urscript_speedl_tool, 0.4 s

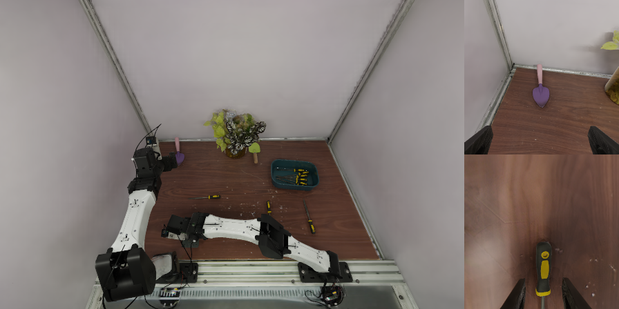R -204 863 265, -29 94 20, 1 -20 98, 38. L -318 622 525, -13 44 89, 99 0 15, 93. Camera 897, -1 76 65, 100 2 0

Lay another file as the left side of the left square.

speedl(in_tool([-0.107, 0.059, -0.077, -0.01, -0.05, -0.09]), a=5) # right
rq_move(150) # right
speedl(in_tool([0.000, 0.000, 0.000, 0.00, 0.00, 0.00]), a=5) # left
rq_move(0) # left
